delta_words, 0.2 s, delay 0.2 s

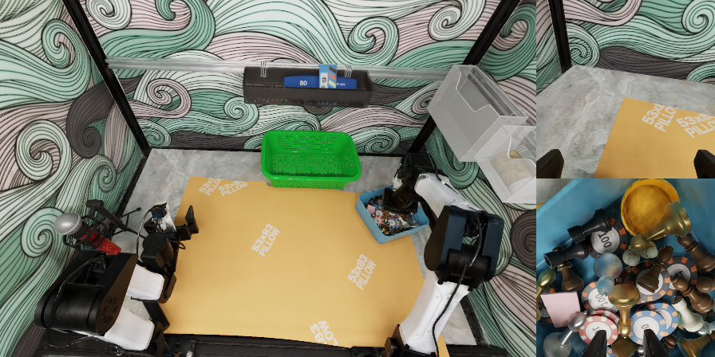R 429 753 477, 7 98 21, 95 -1 -30, 28. L -283 694 427, -10 12 99, 99 -8 11, 94. Camera 814, 1 78 63, 100 -1 0

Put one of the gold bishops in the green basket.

R left 1 down 6 near 7 tipnear 2 open 1 L right 0
